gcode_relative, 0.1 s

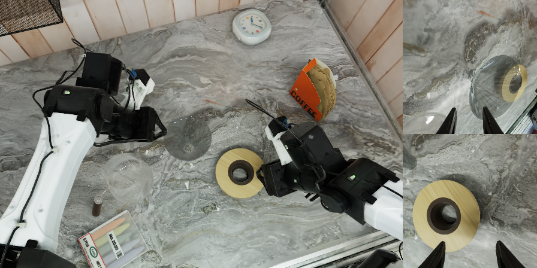R 272 -199 74, 40 21 -89, 7 -98 -20, 58. L 423 21 110, -2 -51 -86, -42 -78 47, 32. Camera 150 2 756, 34 -11 -93, -30 -95 0

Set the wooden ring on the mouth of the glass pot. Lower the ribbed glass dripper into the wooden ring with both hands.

T1 G91 G1 X1.3 Y1.5 Z-3.7 A0.0 B0.1 C0.0 S57.5
T2 G91 G1 X1.8 Y-1.8 Z-4.0 A0.0 B0.0 C0.0 S32.0
